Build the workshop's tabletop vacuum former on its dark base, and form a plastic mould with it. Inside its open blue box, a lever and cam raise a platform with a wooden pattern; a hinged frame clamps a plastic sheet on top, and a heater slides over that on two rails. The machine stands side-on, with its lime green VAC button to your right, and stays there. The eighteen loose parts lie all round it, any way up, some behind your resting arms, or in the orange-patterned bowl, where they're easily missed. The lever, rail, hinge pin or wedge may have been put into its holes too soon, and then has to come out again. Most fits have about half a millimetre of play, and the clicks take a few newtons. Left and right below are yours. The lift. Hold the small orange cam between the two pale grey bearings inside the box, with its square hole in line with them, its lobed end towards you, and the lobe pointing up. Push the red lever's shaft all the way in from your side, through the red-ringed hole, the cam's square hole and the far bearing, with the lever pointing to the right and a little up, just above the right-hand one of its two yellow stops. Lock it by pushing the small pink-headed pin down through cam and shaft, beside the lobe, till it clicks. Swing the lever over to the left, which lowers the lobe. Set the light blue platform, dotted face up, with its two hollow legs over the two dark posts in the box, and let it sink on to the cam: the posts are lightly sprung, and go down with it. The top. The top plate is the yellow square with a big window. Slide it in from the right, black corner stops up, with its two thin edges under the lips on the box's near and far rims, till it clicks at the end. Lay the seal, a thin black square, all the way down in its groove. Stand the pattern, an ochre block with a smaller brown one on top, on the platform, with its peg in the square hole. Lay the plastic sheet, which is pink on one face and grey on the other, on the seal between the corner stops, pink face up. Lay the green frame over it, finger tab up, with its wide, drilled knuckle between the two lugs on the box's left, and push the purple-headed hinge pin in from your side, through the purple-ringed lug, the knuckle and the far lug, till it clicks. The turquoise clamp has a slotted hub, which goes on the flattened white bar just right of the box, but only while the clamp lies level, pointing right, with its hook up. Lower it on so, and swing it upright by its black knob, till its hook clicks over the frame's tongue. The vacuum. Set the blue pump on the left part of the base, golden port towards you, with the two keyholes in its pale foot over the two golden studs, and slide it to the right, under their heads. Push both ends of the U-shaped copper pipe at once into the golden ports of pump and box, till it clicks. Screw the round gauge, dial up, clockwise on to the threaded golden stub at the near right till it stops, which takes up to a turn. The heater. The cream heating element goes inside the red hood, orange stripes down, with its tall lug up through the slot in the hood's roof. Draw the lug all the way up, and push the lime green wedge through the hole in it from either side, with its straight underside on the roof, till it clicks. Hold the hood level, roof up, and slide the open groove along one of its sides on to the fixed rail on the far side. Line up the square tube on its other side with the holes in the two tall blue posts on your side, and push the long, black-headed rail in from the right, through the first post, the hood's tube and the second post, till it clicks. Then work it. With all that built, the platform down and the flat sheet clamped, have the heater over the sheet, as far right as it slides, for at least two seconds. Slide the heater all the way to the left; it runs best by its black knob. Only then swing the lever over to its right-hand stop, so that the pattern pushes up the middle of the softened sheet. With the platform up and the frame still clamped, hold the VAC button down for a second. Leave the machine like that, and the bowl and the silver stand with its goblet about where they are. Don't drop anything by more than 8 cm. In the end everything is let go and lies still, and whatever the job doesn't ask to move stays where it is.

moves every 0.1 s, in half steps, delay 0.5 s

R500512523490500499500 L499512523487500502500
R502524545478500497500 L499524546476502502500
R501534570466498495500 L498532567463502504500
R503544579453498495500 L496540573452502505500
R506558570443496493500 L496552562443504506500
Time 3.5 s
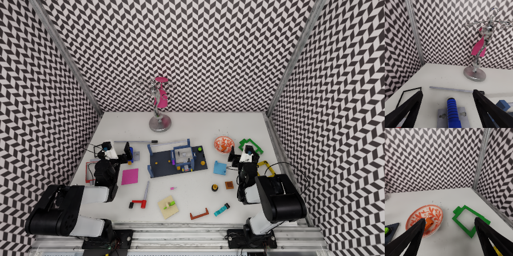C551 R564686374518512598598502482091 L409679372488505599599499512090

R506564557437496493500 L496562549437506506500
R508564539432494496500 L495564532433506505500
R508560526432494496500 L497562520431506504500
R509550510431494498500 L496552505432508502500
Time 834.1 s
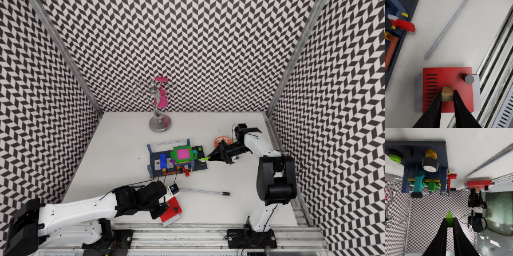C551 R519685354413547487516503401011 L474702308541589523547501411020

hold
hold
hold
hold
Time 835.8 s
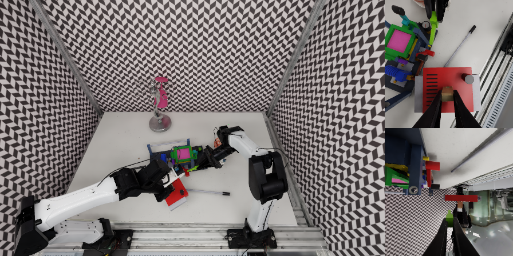C551 R503685341420547462542499409011 L481681320544586527550502413020

R486512485498494495490 L497512501
R487512489496498494490 L497508501
R485514488498500495490 L499506502
R485516488
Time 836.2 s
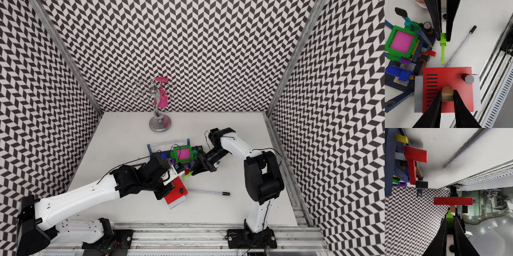C551 R498685334425547454552498414011 L480680320543586526549502413020

R485514488
R484510490
R490504492
R494502494
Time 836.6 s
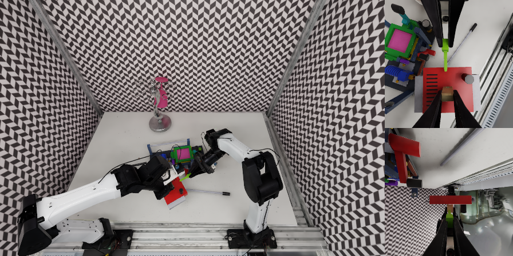C551 R495686332427547451554498416011 L480681320542587525548502413020

R499498496
R499496496
R500496494
R500496494
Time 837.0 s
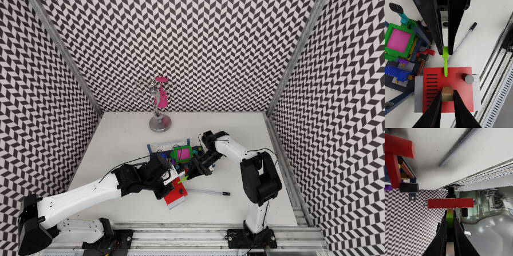C551 R493688330427548451554495416011 L480682320542588524548501412020

R499496496
R499496497
hold
hold
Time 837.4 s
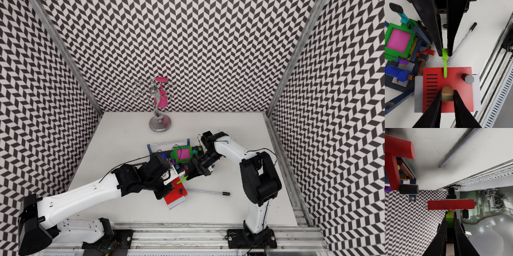C551 R493689330427548451554495416011 L480682320542588524548501412020

hold
hold
R499502497
R496504494
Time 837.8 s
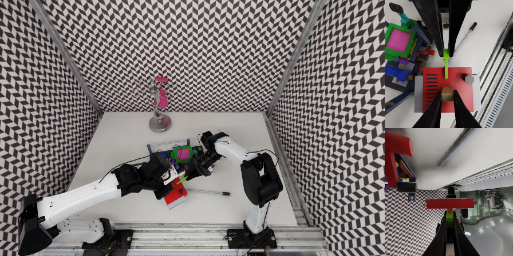C551 R492688330427548451554496416011 L480682320542588524548501412020

R492506493
R490506492
R489504496
R490502499
R490502499
R490502499
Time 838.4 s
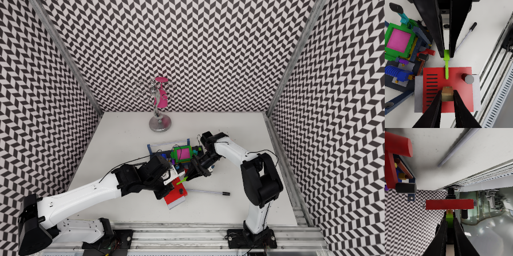C551 R492689329428549451554496416011 L480682320542588524548501412020

R492502499
R496500501
hold
hold
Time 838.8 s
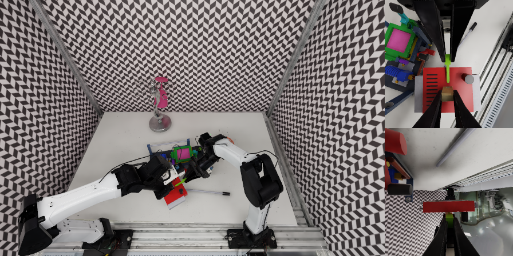C551 R491689328428549451554496416011 L480682320542588524548501412020

hold
hold
R498500499
R494500498
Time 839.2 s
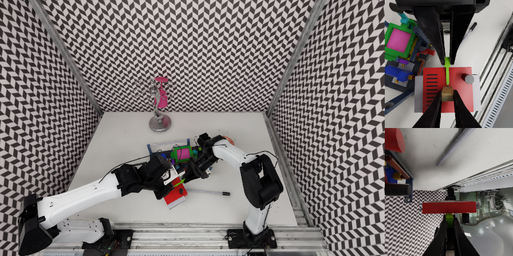C551 R490690327428549451554496416011 L480682320542588524548501412020

R492500497
R491500495499500502490
R491500495
R491500495
R489500496
R487500494
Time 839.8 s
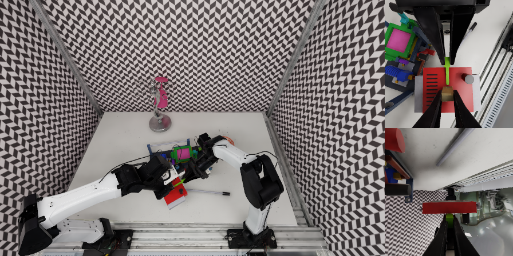C551 R489690327428549451554496416011 L480682320542588524548501412020

R487500494
R487500494
R487500495499500502490
R487500495
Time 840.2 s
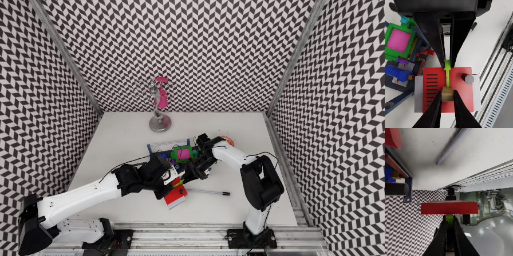C551 R488690327427549451554496416011 L480682320542588524548501412020

R486500493
R484498492
R484498492
R484498492
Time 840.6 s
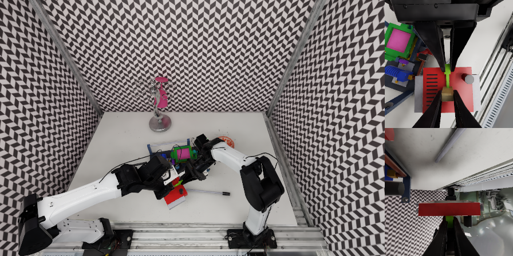C551 R487690326427548451554496416011 L480682320542588524548501412020

R487498494
R491498495
R494500498
R496500499
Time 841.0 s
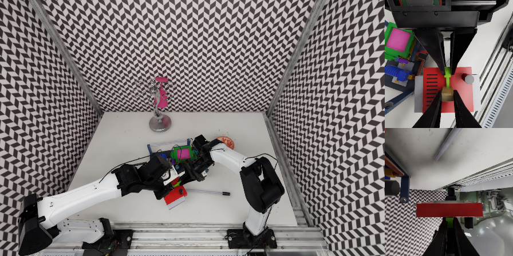C551 R485690325427548451554496416011 L480682320541588524548501412020

hold
hold
hold
hold
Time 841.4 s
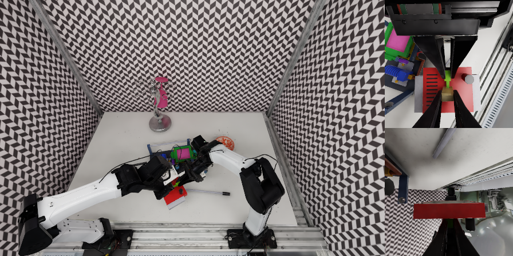C551 R484690324427548451554496416011 L480682320541588524548501412020

hold
hold
R497500497 L502498501
R495498496499500504490 L505496504501500496490
R495498496 L507496504
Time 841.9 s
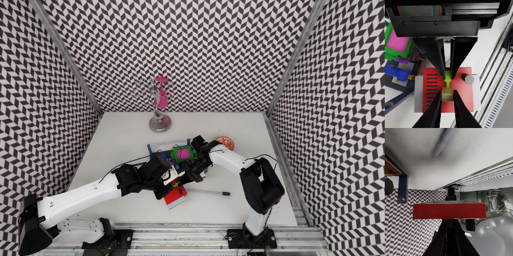C551 R483690324427548451554496416011 L480682320541588524548501412020

R495498496 L509496505
R495498496 L511496504
R494498494 L514496503501502496490
R492496493 L516494503
R490494492 L519492506504502495490
R490494492 L519490506504500495490
R492494493 L518490508504500495490
